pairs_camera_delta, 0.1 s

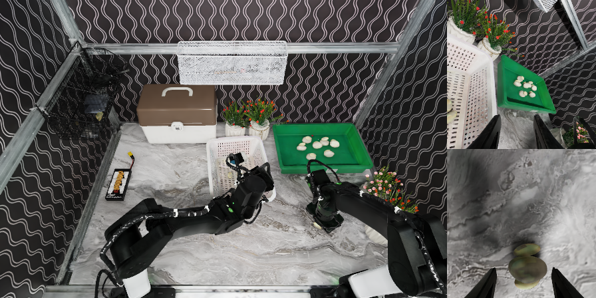R 344 250 889, 20 51 83, 53 66 -53, 60. L 126 61 824, 39 -57 72, 69 -34 -64, 37. Camera 884, 0 -63 -78

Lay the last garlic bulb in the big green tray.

R: position x=+5 y=+10 z=+12 rotation rx=+0.4 ry=+1.5 rz=+0.0 grip=+1 | L: position x=+0 y=+0 z=+0 rotation rx=+0.0 ry=+0.0 rz=-0.1 grip=+1
